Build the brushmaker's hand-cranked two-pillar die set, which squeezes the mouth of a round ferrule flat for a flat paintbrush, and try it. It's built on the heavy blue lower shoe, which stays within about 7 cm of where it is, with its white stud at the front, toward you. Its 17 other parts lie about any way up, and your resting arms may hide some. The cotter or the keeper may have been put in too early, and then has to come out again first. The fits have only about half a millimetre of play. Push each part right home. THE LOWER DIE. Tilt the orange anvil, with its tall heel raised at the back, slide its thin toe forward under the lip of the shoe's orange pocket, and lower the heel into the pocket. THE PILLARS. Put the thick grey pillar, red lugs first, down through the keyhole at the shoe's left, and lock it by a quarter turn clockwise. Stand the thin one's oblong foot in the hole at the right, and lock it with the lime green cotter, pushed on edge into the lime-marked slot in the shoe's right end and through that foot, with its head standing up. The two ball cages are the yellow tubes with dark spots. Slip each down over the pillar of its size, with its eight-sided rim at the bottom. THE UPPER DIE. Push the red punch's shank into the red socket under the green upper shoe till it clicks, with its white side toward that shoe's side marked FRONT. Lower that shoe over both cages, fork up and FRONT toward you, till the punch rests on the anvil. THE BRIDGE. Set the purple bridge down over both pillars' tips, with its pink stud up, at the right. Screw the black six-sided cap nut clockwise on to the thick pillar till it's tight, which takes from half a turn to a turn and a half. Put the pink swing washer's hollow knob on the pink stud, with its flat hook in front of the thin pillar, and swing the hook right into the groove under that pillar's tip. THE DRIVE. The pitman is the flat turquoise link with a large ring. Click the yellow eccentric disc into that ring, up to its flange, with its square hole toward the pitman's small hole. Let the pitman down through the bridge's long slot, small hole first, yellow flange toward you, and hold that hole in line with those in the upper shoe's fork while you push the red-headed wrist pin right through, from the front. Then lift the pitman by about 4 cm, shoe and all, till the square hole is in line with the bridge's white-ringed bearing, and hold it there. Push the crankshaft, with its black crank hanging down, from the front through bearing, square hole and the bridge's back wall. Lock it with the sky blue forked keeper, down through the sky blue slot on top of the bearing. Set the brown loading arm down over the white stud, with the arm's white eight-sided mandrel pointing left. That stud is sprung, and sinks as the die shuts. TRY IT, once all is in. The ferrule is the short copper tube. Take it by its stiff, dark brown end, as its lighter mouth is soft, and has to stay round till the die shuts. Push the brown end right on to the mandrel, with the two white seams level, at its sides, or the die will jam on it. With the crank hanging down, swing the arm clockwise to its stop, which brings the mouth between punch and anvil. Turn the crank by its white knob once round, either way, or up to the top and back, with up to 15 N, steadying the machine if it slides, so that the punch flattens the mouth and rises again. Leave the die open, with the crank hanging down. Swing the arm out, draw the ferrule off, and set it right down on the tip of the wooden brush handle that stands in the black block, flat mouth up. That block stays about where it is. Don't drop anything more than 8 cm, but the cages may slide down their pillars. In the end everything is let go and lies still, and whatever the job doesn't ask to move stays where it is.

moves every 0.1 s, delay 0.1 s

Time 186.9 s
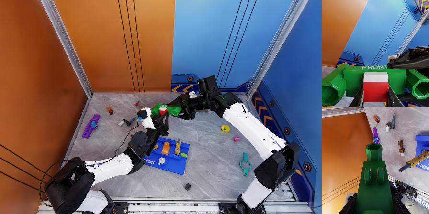C549 R509643366415550517543585469046 L503646367543482588573448454031

R505498511504504498490 L497499498
R505498511504505498490 L498499499
R506498512504505498490 L498499500
R506498512504505498490 L498499500
R499497498501499500490 L501505503497495503490
R492497483497494503490 L503511507493492505490
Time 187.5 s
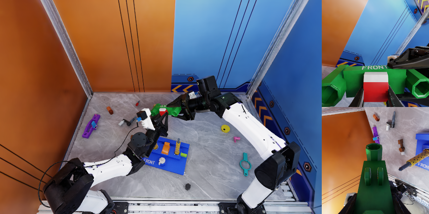C549 R509643366415549516543585469046 L503646366543482588572448454031

R492497484497494503490 L503510507493492505490
R489494477496491504490 L504510507495495505490
R485492470495488505490 L505510507496499505490
R483490464493486507490 L506512507496500505490
R481488457491483508490 L506515508496500506490
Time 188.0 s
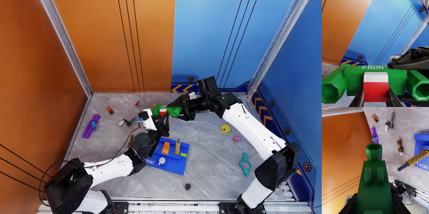C549 R509644366415550517544584468046 L503647366539485591575448459031

R481488457492483508490 L507514507496500506490
R482488457492483508490 L507513507496500505490
R485490467494487506490 L506509506497500504490
R488492475495490505490 L505506505498500503490
R489493478496491505490 L505505505498500503490
R491494483497493504490 L504504505
R493495487498495503490 L504502504499499502490
R495495491498496503490 L504501504
R496496492499497502490 L503501504
R496496494499497502490 L501500504
R496497496500498502490 L501500504499499501490
R496496496500498502490 L501500504
R497496498 L501499503
R499497501500499501490 L501498502
R499497501 L501498502
R499497501 L500498502
R499497501 L500498502
R499497501 L500498502
R499497501 L500499503
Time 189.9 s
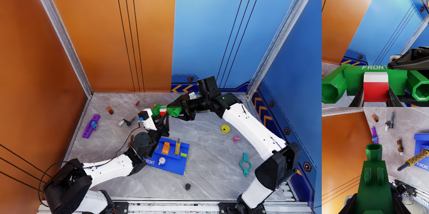C549 R509644366415550517544584468046 L503647366539486591575448460031

R499498501 L500499503
L501501502
R497501499 L501502502
R494502495499497501490 L501502501
R493502494499497501490 L502500501
